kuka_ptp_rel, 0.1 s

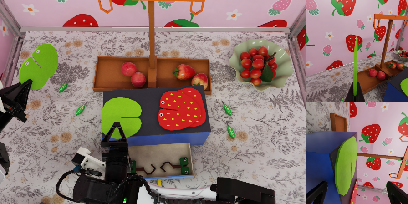R joints 81 113 73 -5 74 -46, 230 97 172, 98 3 -20, 20 1 98, 95. L joints 30 70 30 41 59 -1, 342 336 269, 87 -49 2, -49 -87 0, 3. Camera 5 -6 867, 43 1 -90, 0 -100 -1

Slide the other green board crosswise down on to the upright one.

R: PTP_REL {A1 0.01, A2 0.04, A3 0.05, A4 -0.15, A5 0.04, A6 0.07}
R: GRIP(53.2)
L: GRIP(0.0)
